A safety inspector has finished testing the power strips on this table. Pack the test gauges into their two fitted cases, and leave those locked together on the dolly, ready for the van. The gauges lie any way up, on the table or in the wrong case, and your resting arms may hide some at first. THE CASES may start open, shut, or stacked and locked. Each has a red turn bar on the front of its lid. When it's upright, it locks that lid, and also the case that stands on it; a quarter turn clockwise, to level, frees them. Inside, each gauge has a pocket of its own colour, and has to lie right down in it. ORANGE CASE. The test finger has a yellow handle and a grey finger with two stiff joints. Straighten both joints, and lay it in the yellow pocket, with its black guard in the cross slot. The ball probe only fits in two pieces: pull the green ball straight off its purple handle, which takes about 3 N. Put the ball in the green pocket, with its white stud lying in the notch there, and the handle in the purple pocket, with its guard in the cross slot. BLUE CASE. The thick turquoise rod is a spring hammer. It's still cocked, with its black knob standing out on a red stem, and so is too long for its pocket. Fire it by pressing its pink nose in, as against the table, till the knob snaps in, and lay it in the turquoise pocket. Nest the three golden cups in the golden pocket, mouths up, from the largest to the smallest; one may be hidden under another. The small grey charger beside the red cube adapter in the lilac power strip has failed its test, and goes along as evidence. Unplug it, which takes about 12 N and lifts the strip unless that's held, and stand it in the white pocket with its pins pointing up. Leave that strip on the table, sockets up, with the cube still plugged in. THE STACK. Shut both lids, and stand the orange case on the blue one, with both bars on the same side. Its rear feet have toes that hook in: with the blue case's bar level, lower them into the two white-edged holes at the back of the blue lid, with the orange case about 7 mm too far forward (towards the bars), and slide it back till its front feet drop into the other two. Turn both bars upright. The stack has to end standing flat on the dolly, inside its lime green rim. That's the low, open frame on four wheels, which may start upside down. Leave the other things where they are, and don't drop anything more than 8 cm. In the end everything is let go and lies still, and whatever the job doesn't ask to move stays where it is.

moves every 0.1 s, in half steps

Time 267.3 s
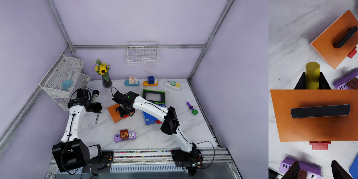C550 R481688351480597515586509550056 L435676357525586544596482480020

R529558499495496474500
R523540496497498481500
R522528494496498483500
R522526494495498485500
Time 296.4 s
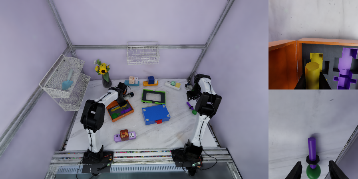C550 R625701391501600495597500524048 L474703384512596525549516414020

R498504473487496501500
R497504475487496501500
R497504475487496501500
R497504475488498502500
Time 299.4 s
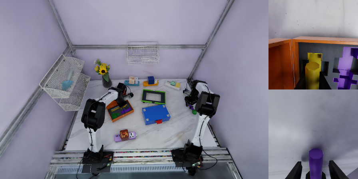C550 R625716386501599487597502525048 L474706383513597521550511414020

L512536503498502495490
L511536505
L511536505
L511534505
L511536505
L512536503
L511534505
L511534505
R500500500502500501460 L511526505
R500500500500500500460 L511516505
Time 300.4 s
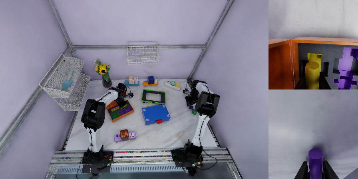C550 R625716386501599487597502525023 L474706383514597521550511414020

R500500500500500500478 L511510505
R498500499500498500489 L511510505
R498500499500498500489 L513504505
R498500499500500500489 L513498505
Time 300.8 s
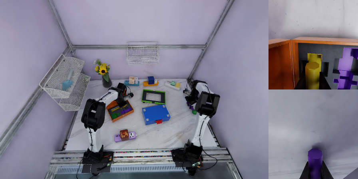C550 R625716386501599487597502525017 L474706383514597521550511414020

L513492505
L513488505
L513488505
L513488505
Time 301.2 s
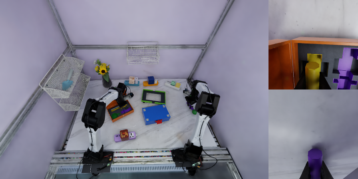C550 R625716386501599487597502525017 L474706383514597520550511414020

L513488505
L512488507
L510490506
L507494503
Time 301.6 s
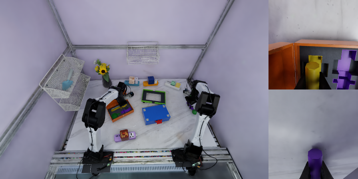C550 R625716386501599487597502525017 L475705384515597520550510414020

L504498500
hold
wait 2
R497472492 L502506501
R495446487 L502512501
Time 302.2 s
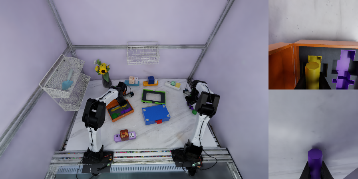C550 R625716386501599487597502525017 L475705384516597519549509414020

R492424484 L502516501
R490406481 L502518501
R492402488 L500518500
R495404491507500499490 L499520497
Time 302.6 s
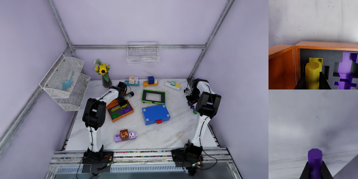C550 R624709384501599485597503524017 L476705385516597520549510414020

R495416491 L498522495
R493426491 L497522492
R493432491 L497522492
R494436493 L497520492
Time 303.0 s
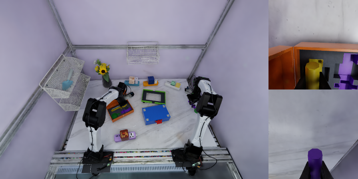C550 R624704382500599485597503524017 L476706385517597520549510414020

R493436495 L496522494
R494438498505498498490 L496522494
R494444498507498499490 L496526494
R494450498507498499490 L498532495
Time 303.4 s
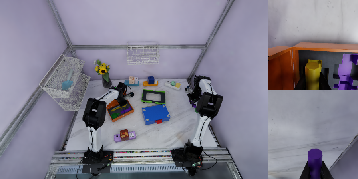C550 R624701382500599485597503524017 L476707384517597520549509413020

R494454498505498498490 L497530497
R494458498 L494530498
R494460498 L494528498
R497464501505500498490 L494528498
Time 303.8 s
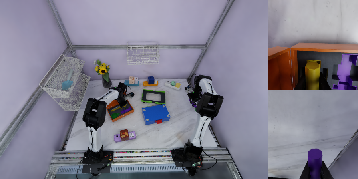C550 R623698382501599485597503525017 L476707384517597520549509413020

R499472502 L494528498
R500488500 L494528498
L494526498
R500508500 L494526498
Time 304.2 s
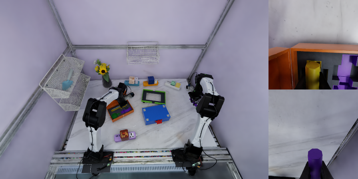C550 R623695382501599488597502524017 L476707384518596520549509413020

R500508500 L494526498
R500508500 L493524497
R500506500 L494524498
R500506500 L494524498
R500506500 L494526498
R500506500 L493524497
R500506500 L493524497
R500506500 L493522495
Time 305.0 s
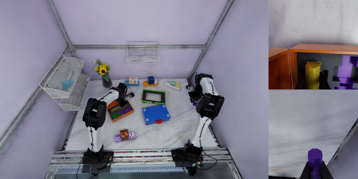C550 R623695382502599488597502524017 L477707384518596520549509413020

R500506500 L493522495
R500506500 L493522495
R500506500 L493522495
R500506500 L493522495
R500506500 L493522495
R500506500 L493522495
R500506500 L493520495
R500506500 L493520495
R500506500 L493520495
R500504500 L493520495
R502504501 L493520495
